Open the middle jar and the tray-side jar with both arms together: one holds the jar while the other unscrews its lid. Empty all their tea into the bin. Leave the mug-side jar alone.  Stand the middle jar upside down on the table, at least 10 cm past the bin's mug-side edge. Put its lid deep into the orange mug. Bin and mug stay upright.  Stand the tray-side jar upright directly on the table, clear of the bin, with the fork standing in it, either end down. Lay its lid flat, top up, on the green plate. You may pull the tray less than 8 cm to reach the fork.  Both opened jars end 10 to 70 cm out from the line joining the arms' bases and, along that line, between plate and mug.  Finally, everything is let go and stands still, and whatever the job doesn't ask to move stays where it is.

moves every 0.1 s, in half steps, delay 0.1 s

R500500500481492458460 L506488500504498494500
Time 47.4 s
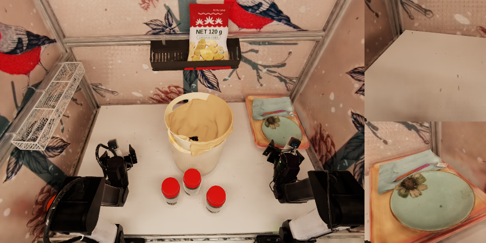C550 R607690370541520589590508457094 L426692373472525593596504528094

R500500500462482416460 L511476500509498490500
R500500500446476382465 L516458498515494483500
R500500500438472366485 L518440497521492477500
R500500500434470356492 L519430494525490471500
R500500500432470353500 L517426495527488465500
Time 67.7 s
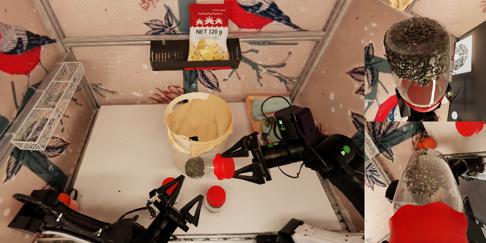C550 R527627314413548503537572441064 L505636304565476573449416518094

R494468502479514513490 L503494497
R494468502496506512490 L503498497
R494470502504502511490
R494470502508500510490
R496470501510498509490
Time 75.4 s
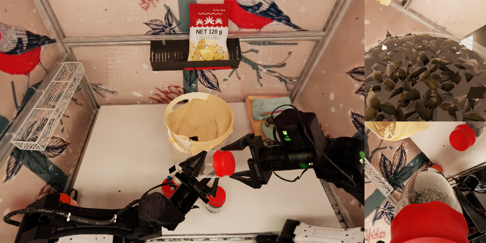C550 R527624315423559526529567432065 L519629320566476572448417520074

R499502498502496499482
R499500498503496501482
R499500498503496501491
R499500498503496501491
R499500498539470489491
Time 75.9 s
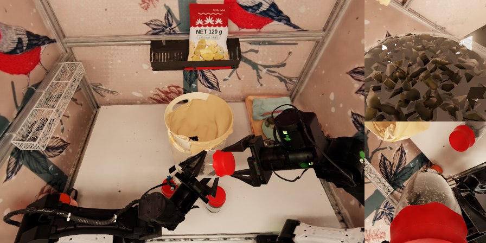C550 R527624315423559525529568432064 L519629320566476572448417520074

R499502498575444477490
R499502498603422465490
R499502498618412461490
R499502498626406458490
R499502498627404458490
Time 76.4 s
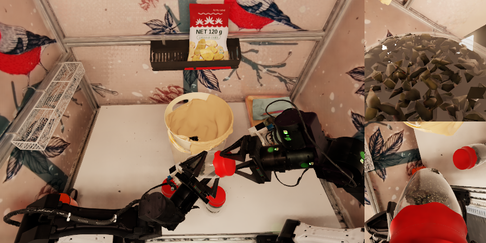C550 R527623315423558526559581494064 L519630320566477571448417521074

R499504498629402457490
R499504498631402456490
R499504498631402456490 L496496501
R500506500632404454490 L496496500
R500506500632404454490 L496496500
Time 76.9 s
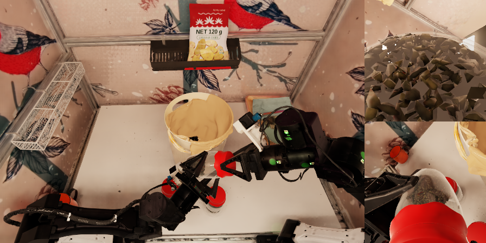C550 R527622315422557525551535579064 L519630320566477571449416521074

R500506500632404454490 L497496499
R498510501631402452490 L500492496
R496510501631404452490 L500492496
R512500497594430465490 L500494496
R526490494558458477490 L502494495
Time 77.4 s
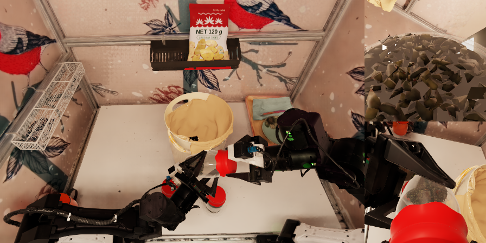C550 R527622314421556525497457590064 L519630321565478573449416520074

R545476489527480487490 L502494495
R559468485513492490490 L503496497
R553474483503496492490 L497486520497502508490
R542484481499496492490 L492476544491500516490
R516500476493492494490 L486472568485496527490
